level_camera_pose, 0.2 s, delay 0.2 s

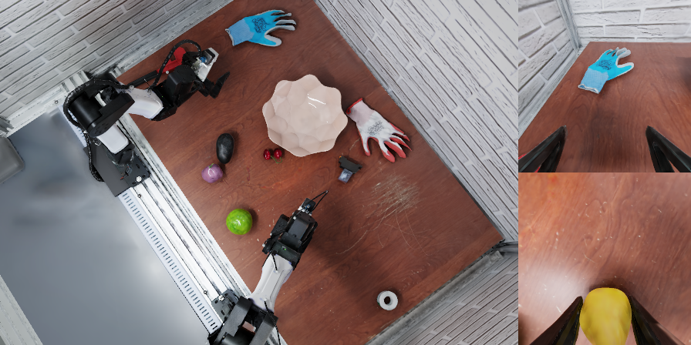R 106 1416 72, 20 91 36, 87 0 -49, 52. L -135 1365 554, 57 44 69, 75 8 -66, 90. Camera 1443, 0 99 16, 100 0 0
R527854268520591536587500451052 L466841389557544569575508434090

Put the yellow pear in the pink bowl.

R524846266517594530587500451047
